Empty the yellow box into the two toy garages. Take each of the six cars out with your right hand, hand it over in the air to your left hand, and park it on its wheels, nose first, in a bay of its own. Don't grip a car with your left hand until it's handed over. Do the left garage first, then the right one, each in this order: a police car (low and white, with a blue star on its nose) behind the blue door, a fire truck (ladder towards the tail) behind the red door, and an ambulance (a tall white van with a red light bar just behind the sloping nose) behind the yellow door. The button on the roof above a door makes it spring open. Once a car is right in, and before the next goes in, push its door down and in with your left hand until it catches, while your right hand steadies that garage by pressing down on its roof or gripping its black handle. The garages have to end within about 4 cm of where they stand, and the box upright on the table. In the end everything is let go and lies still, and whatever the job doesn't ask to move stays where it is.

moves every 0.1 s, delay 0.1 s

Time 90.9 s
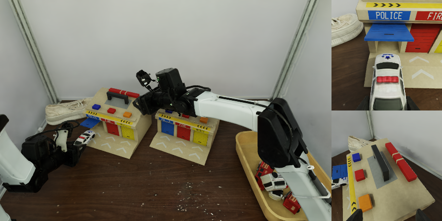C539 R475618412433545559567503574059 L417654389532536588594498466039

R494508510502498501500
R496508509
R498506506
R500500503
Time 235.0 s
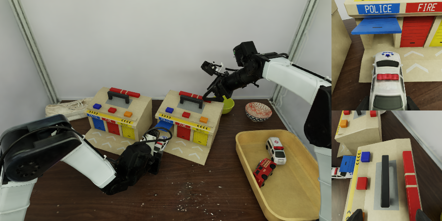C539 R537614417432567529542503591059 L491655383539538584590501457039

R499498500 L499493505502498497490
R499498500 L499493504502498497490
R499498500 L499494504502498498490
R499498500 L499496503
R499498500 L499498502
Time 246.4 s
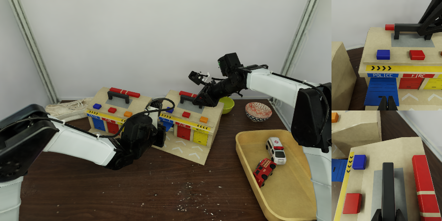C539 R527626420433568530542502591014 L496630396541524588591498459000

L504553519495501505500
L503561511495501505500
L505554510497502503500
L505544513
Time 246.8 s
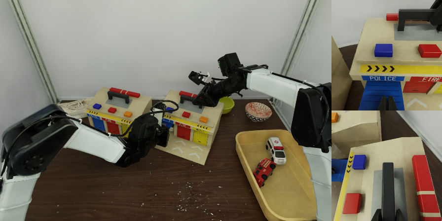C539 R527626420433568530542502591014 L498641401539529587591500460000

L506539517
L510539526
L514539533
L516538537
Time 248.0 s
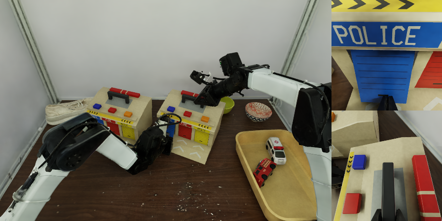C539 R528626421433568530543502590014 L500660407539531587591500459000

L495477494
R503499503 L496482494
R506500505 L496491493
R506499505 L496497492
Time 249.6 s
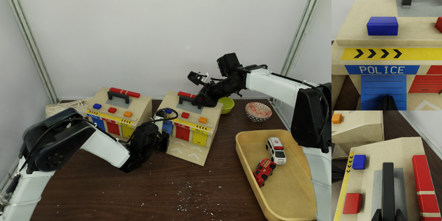C539 R526626419432567528541503591014 L498650404540530587591499459000

R501500502
R501500502
R501500502
R501500502
R501500502
R501500502
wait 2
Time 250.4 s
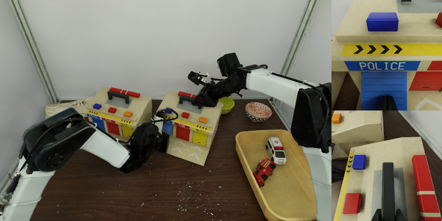C539 R527626419432567528541503591014 L498651404540530587591500459000

hold
R497500500
R497500500
R497500500
R497500500 L495495487
R497500500 L490492473
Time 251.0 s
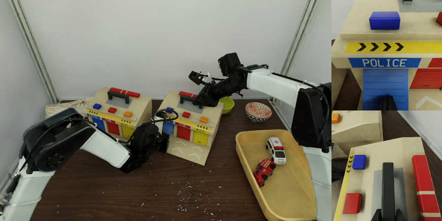C539 R527626420432567529541503591014 L498651403540530587591500458000

R498500500 L486488462
L489477465501500498500
L492469472501499497500
L495463486501498497500
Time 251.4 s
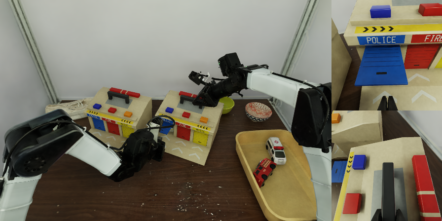C539 R527626420432567529541503591014 L494648392541532585590502457000

L496463496500498498500
L500472505
L503480512497498500500
L512490527497498500500
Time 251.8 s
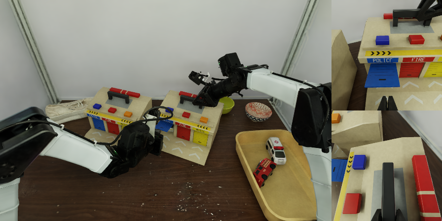C539 R527626420432567529541503591014 L493635389541529586590501457000

L517495539
L516501537
L509529529496499501500
L504549517495500503500
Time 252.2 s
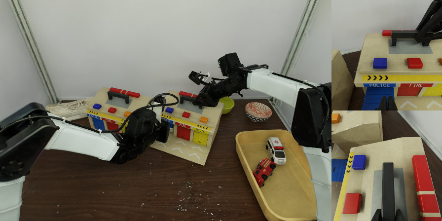C539 R527626420432567529541503591014 L498630398540527588591500459000

L505554513496501502500
L506549513
L506542516
L507538519501500497500
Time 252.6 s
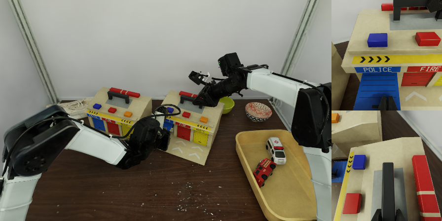C539 R527626420432568529542503591014 L499643399539533586591502458000

L511537528501500497500
L515536535501500497500
L517534540501500497500
L513526534501501497500
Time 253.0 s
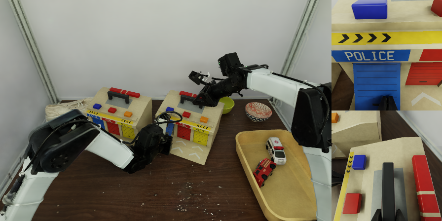C539 R528626420433568530542502591014 L501654405539533586591501459000

L507517520
R498500498 L501511508
R496501495498498501490 L496506499
R496500495498498501490 L493502492
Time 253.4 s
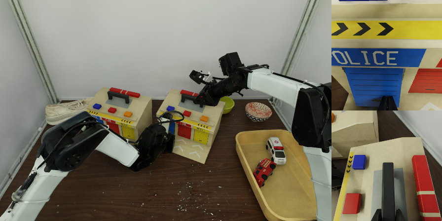C539 R528625422433568532544501590014 L503657409539531587591500459000

R497501495498498501490 L491496488
R496500495498498501490 L492485489
R497500496 L496473493502500497500
R498500497 L498471495503500496500
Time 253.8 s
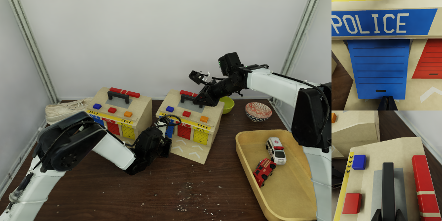C539 R528626421433568530543502590014 L500657405539533586591501458000

L499480494
L498490494
L498494494
L498494495
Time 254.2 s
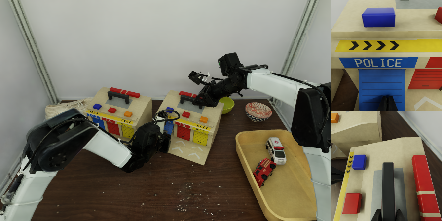C539 R527626420432568529542503591014 L499652404540531586591500458000

L498493495
L498493495
L499497496
L499500498
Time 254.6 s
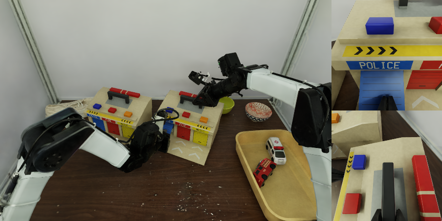C539 R527626420432568529542503591014 L499649403540530586591500458000

L500502499
L499504499
L499504499
L499504499
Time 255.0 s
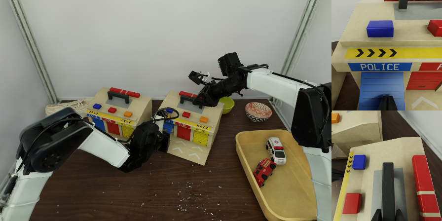C539 R527625420432568529542503591014 L499648402540530587591500458000

L499504499
L499503499
L500503499
L500502499
hold
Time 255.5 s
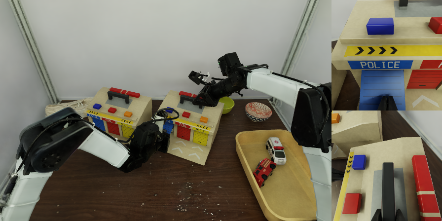C539 R527626420432568529542503591014 L499649402540530586591500458000

hold
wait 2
L494498487
L487495474
L483491465499501499500
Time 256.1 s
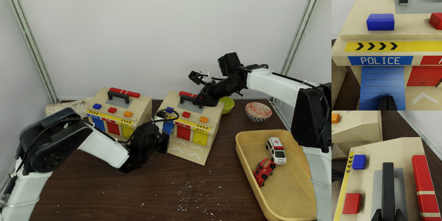C539 R527626420432568529542503591014 L497650400540533586591501458000

L488474471502500497500
L492461479503500495500
L496455492504499495500
L498457499502499497500
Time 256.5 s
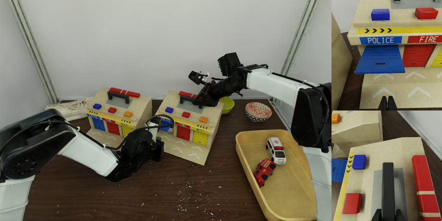C539 R527626420432568529542503591014 L493643389541532585590500456000

L503466510
L507475518
L515482532
L518489542
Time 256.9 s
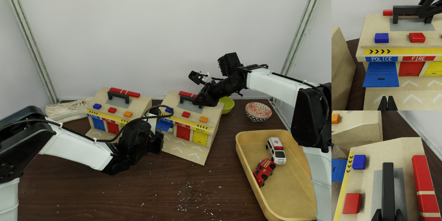C539 R527625420432567529542503591014 L494635390541532585590499457000

L515512537
L509539528
L504552517498501503500
L506545514
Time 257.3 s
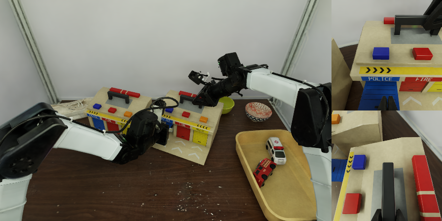C539 R527625420432567529542503591014 L498640398539534586591500458000

L507534517503501498500
L507530520503501497500
L511531529503501497500
L515529537503501497500
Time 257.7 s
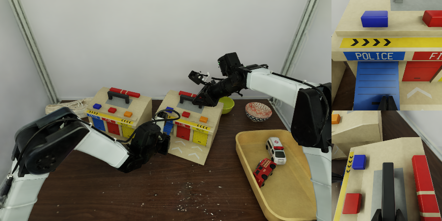C539 R527625420432567529542503591014 L499651400539535585591500458000

L518526543504501497500
L514519536504501497500
L508510522504501498500
R499500497 L502505511503502499500
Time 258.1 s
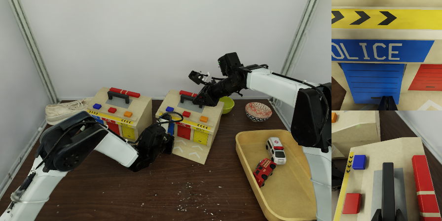C539 R528626422433567531543501590014 L503659409540533586591498459000

R497500495 L496499501
R497500495 L493495495
R497500495 L491488491
R497500495 L492478491503501500500
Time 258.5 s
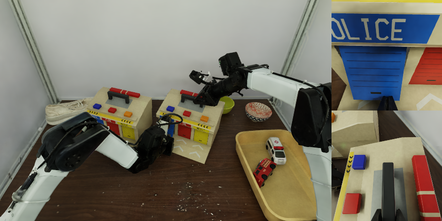C539 R528626422433568531543501590014 L502661407540534585591498458000

R498500496 L494472495504501499500
R500500498 L497472497504501499500
R502500499 L498477497503501499500
R502500500 L498483496
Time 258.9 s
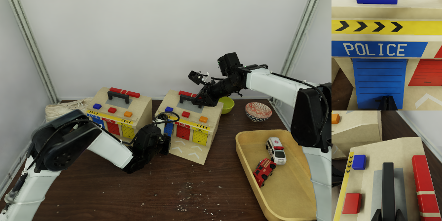C539 R527626420432567529541502591014 L499655405540533585591498458000

R502500500 L498486496
R502500501 L499487496
L499487496
L499487497
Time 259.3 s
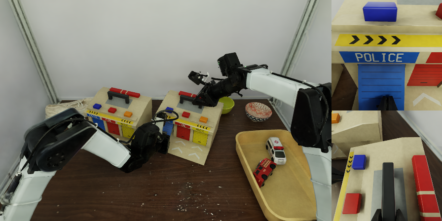C539 R527626420432567529541503591014 L499652403541533585591497458000

L499489498
L500492500
L500494501
L500496501
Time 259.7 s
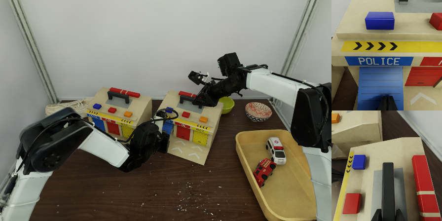C539 R527626420432567529541503591014 L499650402541532585590497457000

L500496501
L500496501
L500496501
L500496501
L500497501
L500498501
hold
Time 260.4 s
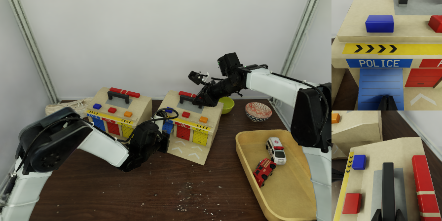C539 R527626420432567529541503591014 L498649402541532586590498457000

hold
L494500491500499501500
L488501482
L483503475498499501500
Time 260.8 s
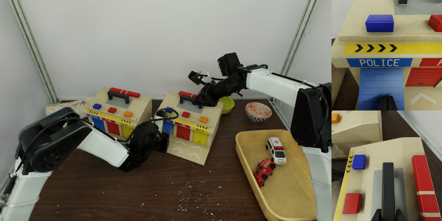C539 R527626420432567529541503591014 L497650401540533585591499457000

L484501475
L488504479
L491506484501499497500
L495508487501499497500
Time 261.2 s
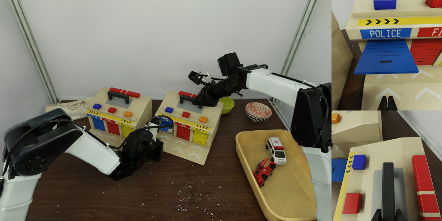C539 R527626420432567529541503591014 L492652392539536585590502457000

L497507491501499496500
L498505493501499496500
L498505495501499495500
L499506495501499496500
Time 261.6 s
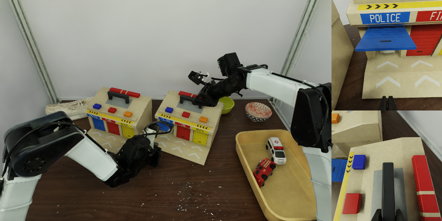C539 R527626420432567529541503591014 L490655389539536585590502457000

L499508495501499496500
L499509495500499496500
L499511495500499497500
L499511497499499497500
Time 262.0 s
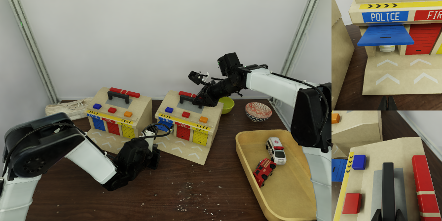C539 R527626420432567529541503591014 L490655388540534585590502457000

L500511498499499498500
L500511499
L500512499
L500512498
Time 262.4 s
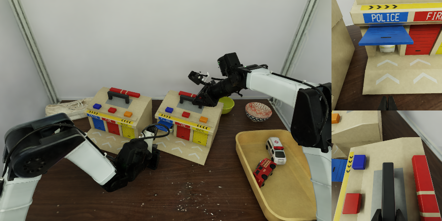C539 R527626420432567529541503591014 L490654388540533585590502457000

L500512498
L500512498
L499510499
L499506500
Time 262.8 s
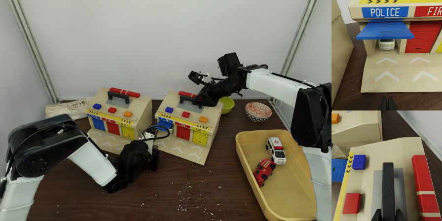C539 R527626420432567529541503591014 L490657387540534585590501457000

hold
hold
hold
hold
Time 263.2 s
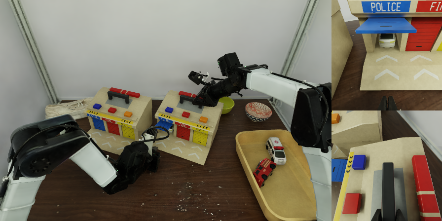C539 R527626420432567529541503591014 L490657387540534585591500458000

hold
L502485501501500499500
R500501500 L504470502
R500502500 L506458503503499498500
R500503500 L508443506503499498500
R500504500 L511434509504500497500
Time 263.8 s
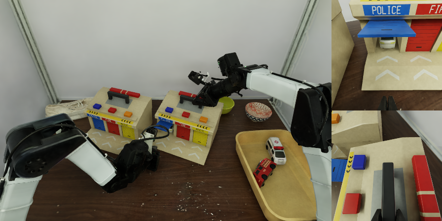C539 R527626420432567529542503591014 L490654387539534585591500458000

R500504500 L511440509503500498500
R500505500 L511449513
R500506500 L510459516
R501507500 L514473527
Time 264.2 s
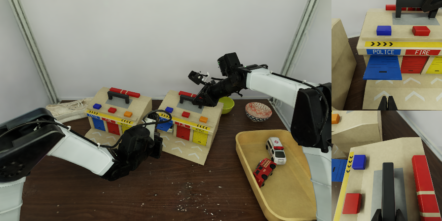C539 R527626420432567529542503591014 L493639390540531586591498458000

R501508500 L516480537
R501508499 L514487534
R500508499 L507513525499501503500
R500508499 L503532514498502504500
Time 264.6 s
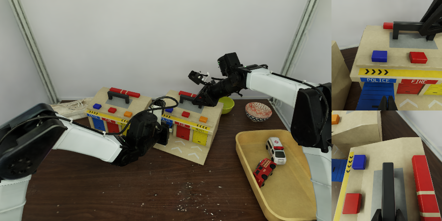C539 R527626420432567529542503591014 L498634398540528587591497460000

R501508499 L504536509499503503500
R501508499 L505532510501503501500
R501508499 L505526514502502500500
R501508499 L506523517503502499500
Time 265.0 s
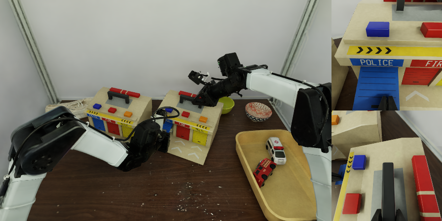C539 R527626420432567530542503591014 L498647400539533586591499459000

R501508499 L509520522503502499500
R501507498 L512514526504502499500
R501507497 L513505527504502498500
R501507497 L512499525504502498500
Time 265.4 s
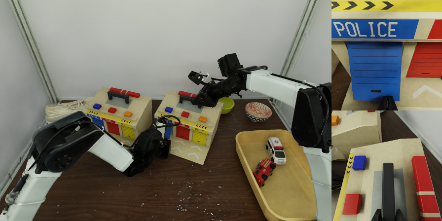C539 R527626421431566530542502591014 L500659403539535586591499459000

R501507498 L510496522504502498500
R501507498 L508496519504502498500
R502506498 L506495515503502499500
R501506498 L505495516503501500500
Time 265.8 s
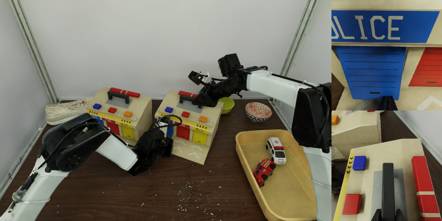C539 R527626421431566531542501591014 L502661407539532586591498459000

R501506497 L504496517
R500506497 L505497518
R500506496 L504497518
R499506496 L502498517
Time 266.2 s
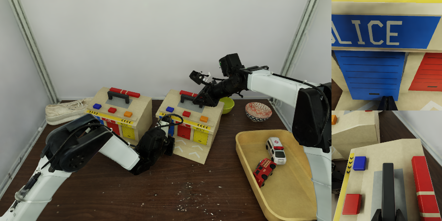C539 R528626422432566531543501590014 L504661409539530587591498459000

R498506495 L501498516
R498506495 L500498514
R498506496 L499499512
R498505496 L500499509499502502500
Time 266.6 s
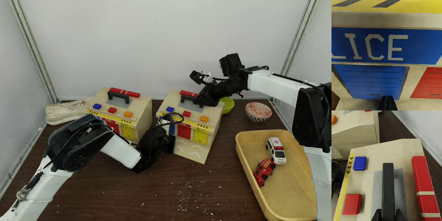C539 R528626422432566531543501590014 L504661411540529587591497459000

R498505496 L500499508499502502500
R498505496 L500499508499502502500
R498505496 L500499508
R499505496 L500499507
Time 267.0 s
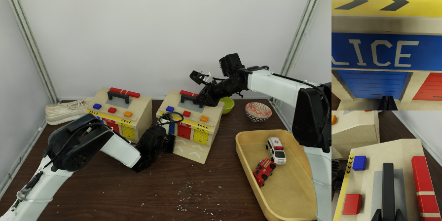C539 R528626422432566531543501590014 L504661412540530587591497459000

R499505496 L500499504
R499505496 L500499504
R499505497 L499499504
R499505497 L500499504
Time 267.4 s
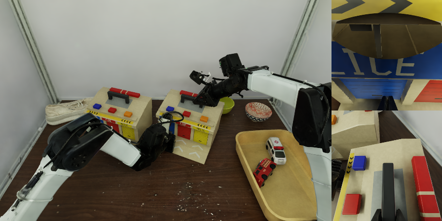C539 R528626422432566531543501590014 L504661412540531586591499458000

R499504497 L500499504
R499504497 L499499504
R499504498 L500499504
R499504498 L500499504
R499504498 L500499504
R499503498 L500499504
R499503498 L499499504
R499503498 L500499504
R499503497 L499499504
R499503498 L499499504
R499504497 L498499500
R499503498 L496499497
R499503498 L495498494
R499503498 L493498490
R499501498 L490493484
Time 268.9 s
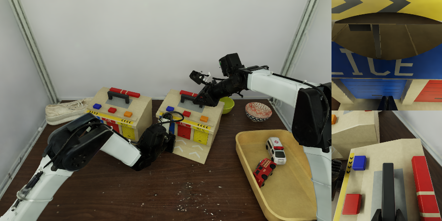C539 R528626422432566531543501590014 L504661412540530586591499458000

R500499498 L487489479
R502498500 L488483477
R506498504 L491478480
R510497507500503501490 L494473484
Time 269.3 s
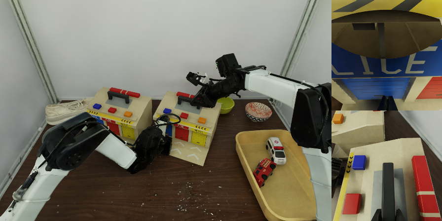C539 R524626418431567528538501592014 L500661408540533586591500458000

R513497510500504501490 L497470486
R514497511500505501490 L499469487503500498500
R514496512500505501490 L500472487502500498500
R514496511500505501490 L500475486
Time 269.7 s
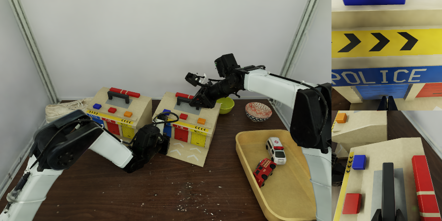C539 R524626418431567527538501593014 L499657407540533586591500458000

R513495511500505501490 L499477486
R513495511500505501490 L499477486
R510495510500504501490 L499478488502499498500
R509495509500504501490 L500480489502499498500
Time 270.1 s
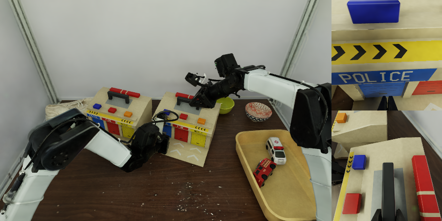C539 R524626418431567527538501593014 L498654405540533585591500458000

R509495509500504502490 L500482490502499498500
R510495509500504502490 L500484491502499498500
R509496509500504502490 L500484491502499498500
R509495508501504502490 L501483491502499498500
